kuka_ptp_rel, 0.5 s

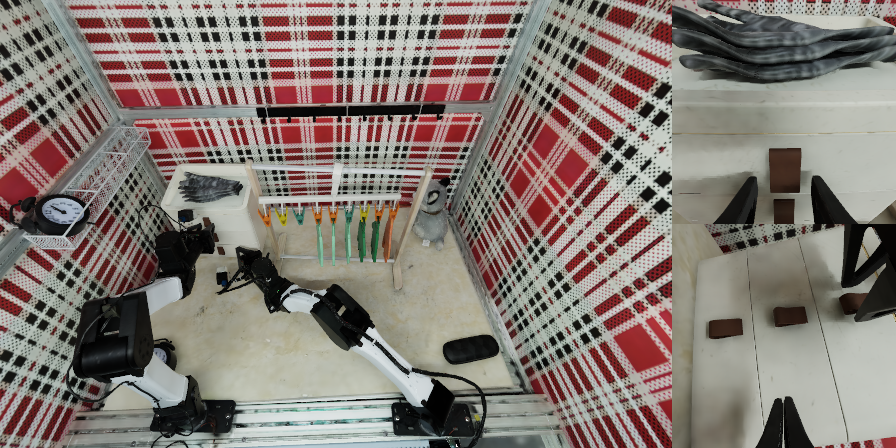R joints 54 158 118 40 11 -79, 453 268 105, 73 68 1, 13 -15 98, 0. L joints 11 93 45 36 12 2, 478 361 194, 98 -2 -19, -2 -100 0, 36. Camera -122 -62 885, 67 1 -75, 1 -100 0

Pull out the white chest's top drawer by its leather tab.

R: PTP_REL {A1 -0.94, A2 5.11, A3 7.89, A4 -0.17, A5 0.09, A6 0.08}
L: PTP_REL {A1 0.06, A2 0.03, A3 -0.02, A4 0.05, A5 0.06, A6 0.01}
L: GRIP(35.7)
